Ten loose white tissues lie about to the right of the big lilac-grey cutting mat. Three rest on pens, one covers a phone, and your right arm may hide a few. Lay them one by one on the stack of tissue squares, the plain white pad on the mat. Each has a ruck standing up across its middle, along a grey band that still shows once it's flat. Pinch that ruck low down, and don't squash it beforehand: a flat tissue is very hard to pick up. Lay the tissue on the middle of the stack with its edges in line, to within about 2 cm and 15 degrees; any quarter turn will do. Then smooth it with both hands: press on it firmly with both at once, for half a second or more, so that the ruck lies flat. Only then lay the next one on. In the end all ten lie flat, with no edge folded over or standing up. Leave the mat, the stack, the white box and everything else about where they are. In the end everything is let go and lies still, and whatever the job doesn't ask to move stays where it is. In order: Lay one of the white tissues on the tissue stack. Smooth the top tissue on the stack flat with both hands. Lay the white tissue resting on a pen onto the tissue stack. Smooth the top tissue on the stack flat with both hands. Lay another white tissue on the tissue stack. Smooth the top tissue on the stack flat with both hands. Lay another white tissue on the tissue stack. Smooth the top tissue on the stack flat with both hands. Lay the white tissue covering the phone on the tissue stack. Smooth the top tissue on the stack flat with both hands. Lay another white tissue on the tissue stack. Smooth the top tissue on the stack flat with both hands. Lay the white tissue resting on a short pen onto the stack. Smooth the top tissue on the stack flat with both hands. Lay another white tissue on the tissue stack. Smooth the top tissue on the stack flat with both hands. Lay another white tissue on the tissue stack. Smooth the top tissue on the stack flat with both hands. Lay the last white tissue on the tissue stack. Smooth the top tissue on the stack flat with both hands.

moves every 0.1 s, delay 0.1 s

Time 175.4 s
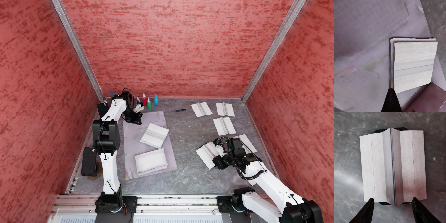C551 R578709332479590538587500548051 L464702386539592503586464464000

R497489506506499503500
R498489506506499503500
R498489506506499502500
R498491505505499502500
R498494503503499501500
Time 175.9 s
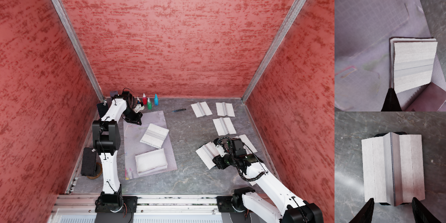C551 R578707333478589541587500549051 L464702386539592503586464464000

R499497502
R500498501
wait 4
R500507502501498501500
R500514503502497501500
R500520503501496501500
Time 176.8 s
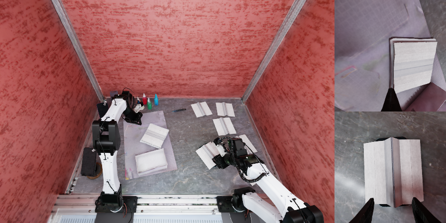C551 R578707334476587543587499550051 L464702387539592503586464464000

R499519501500496501500
R498515503501497501500
R497511504502498501500
R497511502
R498512501
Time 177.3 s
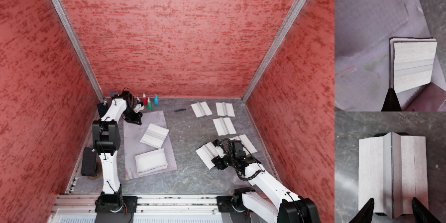C551 R578713334474587543585500552051 L464702387539592503586464464000

R498512501
R498513500
R498509499
R498506499
R498504499
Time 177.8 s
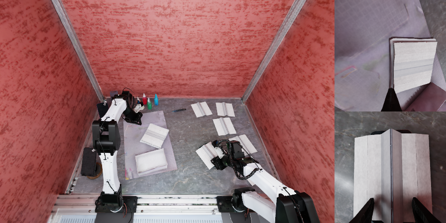C551 R578716335474586543585499552051 L464702387539592503586464464000

R498505497
R498505496
R498505496
R499505496
R499503497
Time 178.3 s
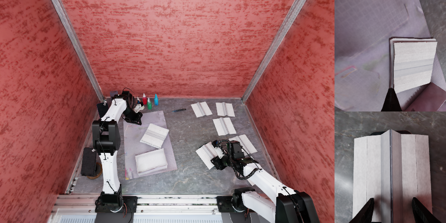C551 R578716335474586544585499552051 L464702387539592503586464464000

R499502498
hold
hold
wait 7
R500501499499500500460
R500501499499500500460
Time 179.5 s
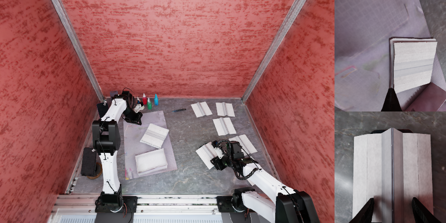C551 R578716335474586544585499553043 L464702387539592503586464464000

R500501498499500500466
R502502496498500499487
R502501496
R503501496
R503501496
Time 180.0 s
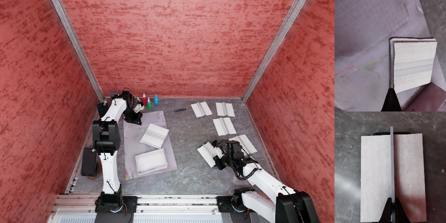C551 R577716336473585544585500553003 L464702387539592503586464464000

R503484496
R503467496
R502449498498499499498
R502435503500497499498
R499431502500493499498
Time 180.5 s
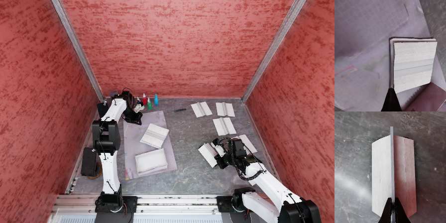C551 R577707335472586543584500554003 L464702387539592503586464464000

R497431498498489498498
R485448500497487498498
R475465505496487498498
R467480507496488499498
R477486505498493499498
